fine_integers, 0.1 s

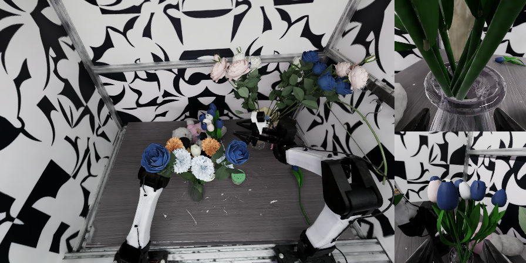R 426 -105 275, 38 92 1, 92 -38 10, 50. L 473 -30 96, 24 -97 -2, -97 -24 2, 66. Camera -75 68 824, 67 0 -74, -4 -100 -3
42566,-10541,27461,-14576,-10825,-15685,5038,47295,-2968,9591,14068,-10737,13591,6603

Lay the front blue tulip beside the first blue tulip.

42121,-8836,29679,-13462,-11094,-15980,5112,47297,-2966,9588,14071,-10733,13587,6350
